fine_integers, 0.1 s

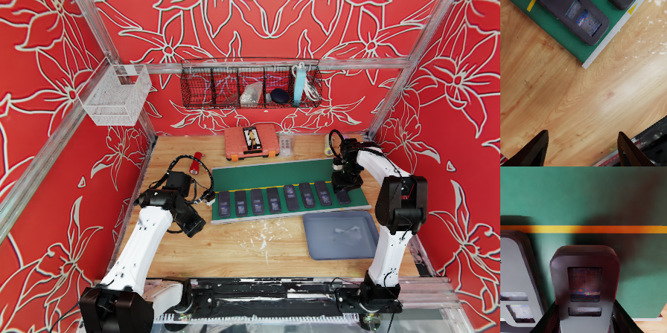R 390 -298 58, -3 0 -100, 10 -100 0, 47. L 220 272 140, 20 -8 -98, -71 -70 -9, 66. Camera -99 63 864, 61 2 -79, 0 -100 -2
38972,-29762,5843,31365,1531,-534,4738,22035,27225,14034,-28748,12093,-3315,6628

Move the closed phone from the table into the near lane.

39059,-29789,5791,31384,1553,-480,368,22036,27225,14035,-28752,12097,-3332,6722
